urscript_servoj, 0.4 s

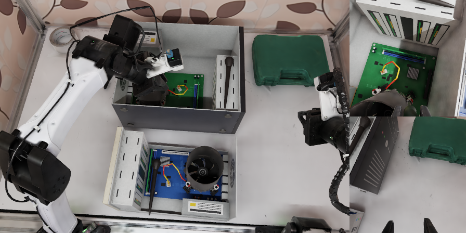R joints -4 55 65 -57 -9 -10, 267 -297 258, 68 12 -72, 17 -99 -1, 29. L joints -25 111 107 -63 29 51, 385 49 206, 14 -59 -80, -99 -16 -5, 17. Camera -3 1 857, 41 2 -91, 0 -100 -2
servoj([-0.0666, 0.9615, 1.1316, -0.9870, -0.1642, -0.1703]) # right
rq_move(175) # right
servoj([-0.4297, 1.9288, 1.8732, -1.1039, 0.5043, 0.8981]) # left
rq_move(208) # left

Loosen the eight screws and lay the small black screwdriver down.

servoj([-0.4305, 1.9124, 1.8034, -1.0462, 0.5041, 0.8998]) # left
rq_move(255) # left
